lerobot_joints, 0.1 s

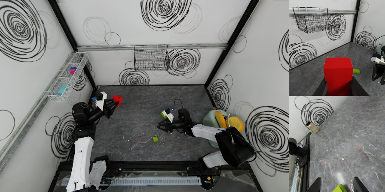R joints 24 84 31 18 -53 9, 246 -47 116, 12 93 -35, 75 -32 -58, 48. L joints 13 49 46 -5 56 2, 285 225 343, 71 -70 -8, -69 -72 7, 31. Camera -125 55 885, 64 0 -77, -1 -100 -1
{"right_j1.pos": 24.2, "right_j2.pos": 84.4, "right_j3.pos": 30.7, "right_j4.pos": 18.2, "right_j5.pos": -53.0, "right_j6.pos": 9.2, "right_grip.pos": 52, "left_j1.pos": 12.5, "left_j2.pos": 48.9, "left_j3.pos": 46.1, "left_j4.pos": -5.2, "left_j5.pos": 56.3, "left_j6.pos": 2.5, "left_grip.pos": 33}

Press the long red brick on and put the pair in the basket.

{"right_j1.pos": 26.3, "right_j2.pos": 83.0, "right_j3.pos": 34.3, "right_j4.pos": 7.1, "right_j5.pos": -48.5, "right_j6.pos": 11.8, "right_grip.pos": 54, "left_j1.pos": 17.7, "left_j2.pos": 50.6, "left_j3.pos": 55.3, "left_j4.pos": -16.6, "left_j5.pos": 53.0, "left_j6.pos": 4.6, "left_grip.pos": 0}
